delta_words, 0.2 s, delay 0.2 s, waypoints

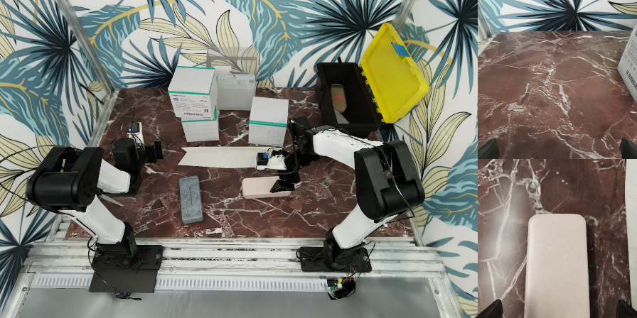R 101 760 439, -56 83 -4, -7 0 100, 88. L -338 748 585, -4 35 93, 100 2 3, 95. Camera 832, -1 83 56, 100 1 0

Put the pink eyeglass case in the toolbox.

R left 11 down 31 away 8 tipnear 1 tipright 1 open 1 L right 0
